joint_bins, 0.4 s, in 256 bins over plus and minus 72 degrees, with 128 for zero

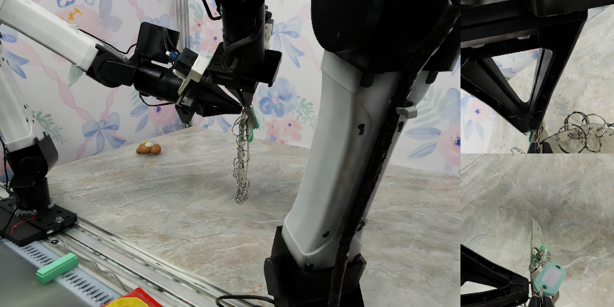R joints 55 73 74 -55 14 33, 222 -62 249, 53 32 -78, 33 -93 -16, 2. L joints -46 74 41 17 28 55, 227 -31 230, 27 -93 -25, -71 -2 -71, 2. Camera -304 -423 361, 76 57 -31, 60 -80 -1

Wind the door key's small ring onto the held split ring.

123 138 141 113 117 125 0 128 128 128 128 128 132 0
